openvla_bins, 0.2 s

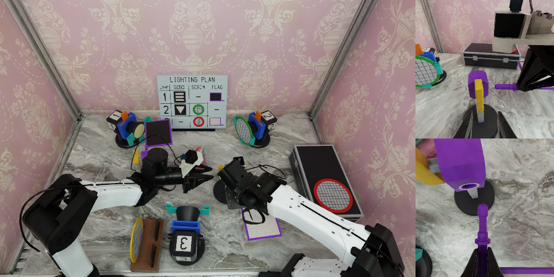R 104 184 801, -1 21 98, 99 -12 4, 10. L 4 115 817, 96 -3 27, 19 76 -62, 28. Camera 879, 1 -63 -77

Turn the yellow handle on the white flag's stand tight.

132 128 128 129 118 114 0 128 128 128 128 128 128 77
